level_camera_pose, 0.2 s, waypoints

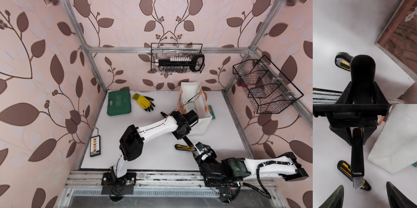R 232 739 259, -32 49 81, 82 -28 50, 62. L 160 762 359, 22 96 14, 81 -27 53, 28. Camera 891, 0 78 62, 100 1 0
R558685315468549581582472550062 L540691340522596514581473553028

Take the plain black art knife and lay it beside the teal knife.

R552687318461549578578472557051 L540691340522596514581473553000
